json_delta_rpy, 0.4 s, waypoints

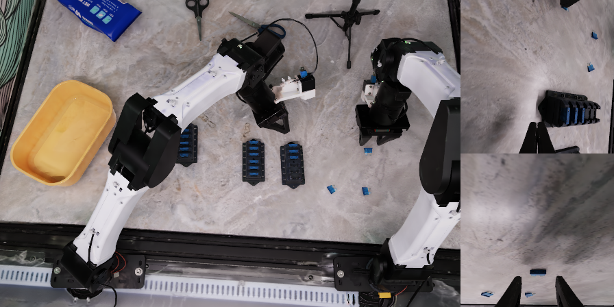R 294 -303 26, -29 0 -96, 0 -100 0, 33. L 320 -103 41, -34 -55 -76, -84 -17 51, 0. Camera -2 -5 845, 31 3 -95, 1 -100 -3

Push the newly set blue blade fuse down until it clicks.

{"right": {"position": {"x": 0.0, "y": 0.1, "z": 0.0}, "grip": 0.38}, "left": {"position": {"x": -11.6, "y": -10.8, "z": -1.4}, "rotation": {"roll": -3.0, "pitch": 0.8, "yaw": -1.1}}}
